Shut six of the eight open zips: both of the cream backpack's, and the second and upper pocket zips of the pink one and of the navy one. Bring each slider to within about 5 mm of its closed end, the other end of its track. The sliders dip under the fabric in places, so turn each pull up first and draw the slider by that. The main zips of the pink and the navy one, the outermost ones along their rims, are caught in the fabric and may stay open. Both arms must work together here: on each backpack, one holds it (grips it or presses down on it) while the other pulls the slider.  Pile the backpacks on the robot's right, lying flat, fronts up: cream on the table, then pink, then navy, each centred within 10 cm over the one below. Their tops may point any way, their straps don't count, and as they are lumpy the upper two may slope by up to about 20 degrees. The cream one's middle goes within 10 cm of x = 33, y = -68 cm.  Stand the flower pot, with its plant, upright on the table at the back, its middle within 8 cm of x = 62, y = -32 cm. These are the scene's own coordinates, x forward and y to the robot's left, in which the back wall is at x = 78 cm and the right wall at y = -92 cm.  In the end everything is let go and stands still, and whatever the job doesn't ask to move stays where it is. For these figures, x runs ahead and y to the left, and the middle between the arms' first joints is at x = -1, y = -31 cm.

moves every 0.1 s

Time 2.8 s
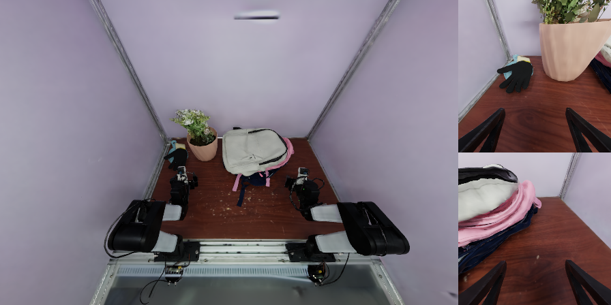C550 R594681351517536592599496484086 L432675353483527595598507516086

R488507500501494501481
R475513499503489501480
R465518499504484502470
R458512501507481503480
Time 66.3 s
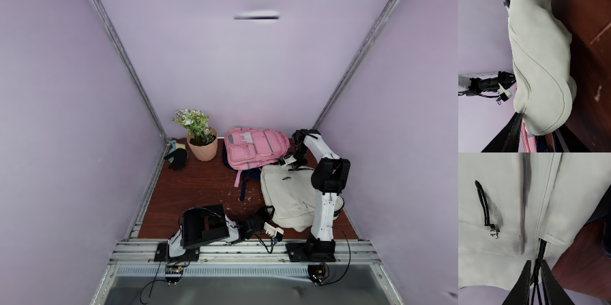C550 R597681364505599485482515597012 L552684305576528558478596483035

R520496507504509497500 L494516498500500509490
R531496506503517499500 L495516499500500509490
R538497504502525500500 L495516498500500509490
R540499500500530502500 L494517498500501509490
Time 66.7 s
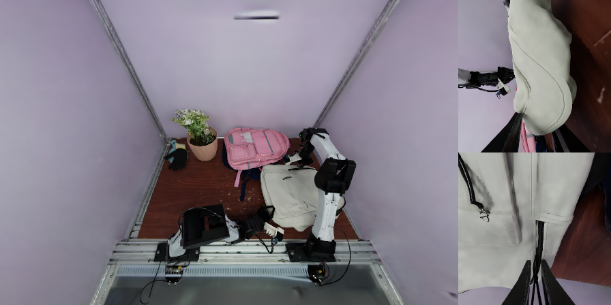C550 R605679366503599488497512599013 L552683305577526558480596482035

R538503496499532504500 L493519498501501511490
R535505491499532505500 L493520498501501512490
R534505489499532505500 L494519499502501512490
R532505486500532505500 L494519499502501512490
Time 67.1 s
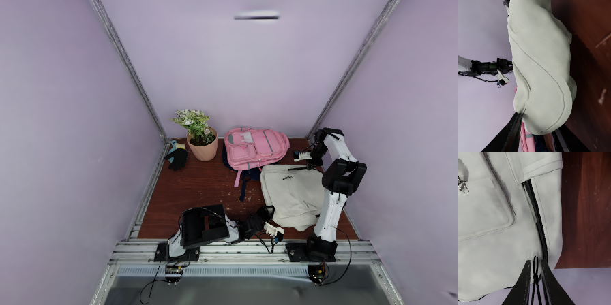C550 R617678362495599488527513595013 L552683305577526558481596481035

R531504484502532505500 L494519499502501512490
R529503481504532505500 L493519498502501512490
R529502479505533504500 L493519498502501512490
R526501476505532504500 L493519499502501512490
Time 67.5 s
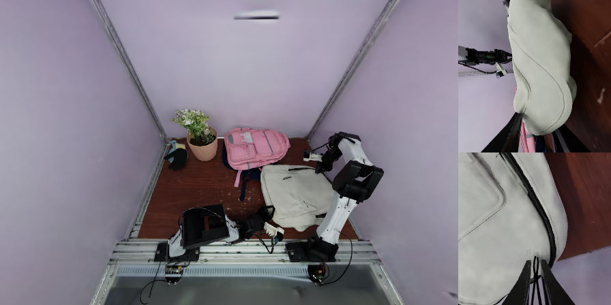C550 R627677356488599495555511583013 L552683305577527558480596482035

R524500475506532503500 L494518499502501511490
R521500473505532501500 L494518499502501511490
R519499472504532500500 L494518499502501511490
R515499472501531498500 L494518499502501511490
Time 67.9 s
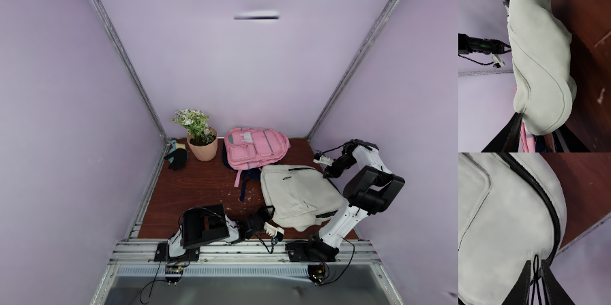C550 R634675346488599504577507563013 L552683305577527558480596482035

R512499472500531496500 L494518499502501511490
R510499470498532495500 L494518498502501511490
R508499468498533495500 L494518499502501511490
R505499468498533495500 L494518499502501511490
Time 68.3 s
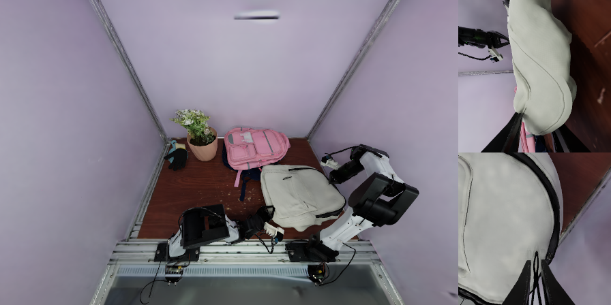C550 R637673337495600506592502539013 L552683305577527558480596482035

R502498467498534495500 L494518499502501511490
R499498467497534495500 L494518499502501511490
R497499467497534495500 L494518499502501511490
R494499468497534496500 L494518499502501512490
